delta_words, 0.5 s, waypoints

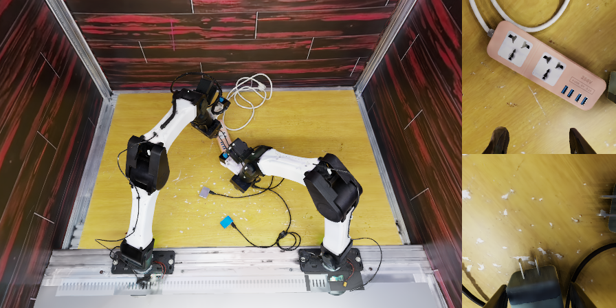R 31 925 417, -19 97 14, 63 1 78, 55. L -87 849 592, 17 97 20, 76 0 -65, 54. Camera 951, -1 86 50, 100 1 0

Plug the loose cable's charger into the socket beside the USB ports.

R right 10 up 35 near 9 tipnear 5 ccw 2 open 1 L tipaway 0 close 1
